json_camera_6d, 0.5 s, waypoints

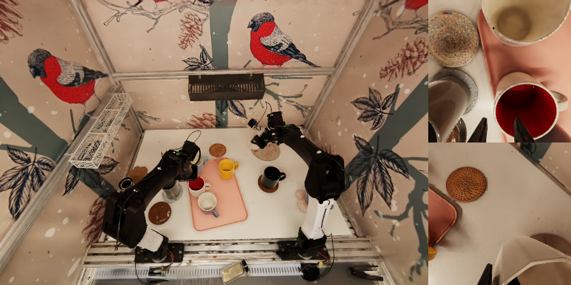R 214 -8 938, -44 17 88, 66 -60 44, 13. L -123 170 833, 1 45 89, 100 -2 0, 25. Camera 873, -2 -65 -76
{"right": {"position": [0.214, -0.008, 0.938], "rotation": [-0.609, -0.779, -0.152, 0.662, -0.604, 0.443], "gripper": 0.013}, "left": {"position": [-0.123, 0.170, 0.833], "rotation": [-0.021, -0.891, 0.453, 1.000, -0.024, 0.000], "gripper": 0.025}}

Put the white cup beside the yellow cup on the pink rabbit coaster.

{"right": {"position": [0.296, -0.024, 1.001], "rotation": [-0.539, -0.841, 0.056, 0.780, -0.473, 0.411], "gripper": 0.000}, "left": {"position": [-0.128, 0.180, 0.836], "rotation": [-0.018, -0.875, 0.485, 1.000, -0.004, 0.030], "gripper": 0.028}}
